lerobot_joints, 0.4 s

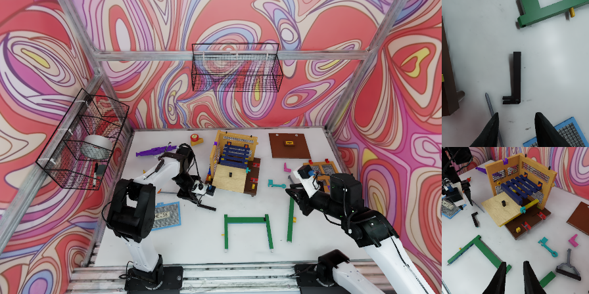R joints 20 40 47 -41 -17 -11, 218 -175 259, 65 55 -52, 64 -77 -2, 19. L joints -17 103 70 -60 20 95, 282 160 78, -12 -33 -93, -94 33 0, 37. Camera -119 63 905, 63 -1 -77, -2 -100 -1
{"right_j1.pos": 19.6, "right_j2.pos": 40.0, "right_j3.pos": 46.6, "right_j4.pos": -40.7, "right_j5.pos": -17.4, "right_j6.pos": -10.7, "right_grip.pos": 21, "left_j1.pos": -16.6, "left_j2.pos": 102.6, "left_j3.pos": 70.4, "left_j4.pos": -59.5, "left_j5.pos": 20.3, "left_j6.pos": 94.6, "left_grip.pos": 41}

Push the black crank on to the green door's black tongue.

{"right_j1.pos": 19.6, "right_j2.pos": 40.0, "right_j3.pos": 46.7, "right_j4.pos": -40.7, "right_j5.pos": -17.4, "right_j6.pos": -10.7, "right_grip.pos": 20, "left_j1.pos": -19.2, "left_j2.pos": 104.3, "left_j3.pos": 64.7, "left_j4.pos": -51.0, "left_j5.pos": 20.8, "left_j6.pos": 92.7, "left_grip.pos": 40}
